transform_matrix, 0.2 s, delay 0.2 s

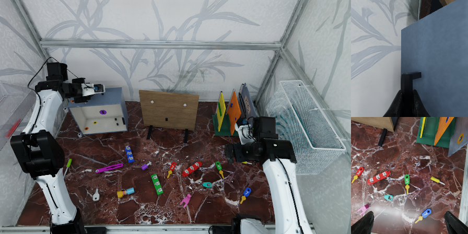R 248 -302 239, 51 10 -86, 18 -98 -1, 93. L 545 310 272, 67 -41 -62, -71 -8 -70, 14. Camera -151 -43 902, 65 -2 -76, -1 -100 2
right matrix: 0.843 0.183 0.506 0.248 0.154 -0.983 0.099 -0.302 0.516 -0.006 -0.857 0.239; gripper: 0.093
left matrix: -0.236 -0.707 0.667 0.545 -0.908 -0.084 -0.410 0.310 0.346 -0.702 -0.622 0.272; gripper: 0.014

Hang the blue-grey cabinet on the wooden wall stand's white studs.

right matrix: 0.843 0.184 0.505 0.248 0.154 -0.983 0.101 -0.302 0.515 -0.007 -0.857 0.239
left matrix: -0.361 -0.624 0.693 0.507 -0.875 -0.030 -0.483 0.262 0.322 -0.781 -0.535 0.337; gripper: 0.000
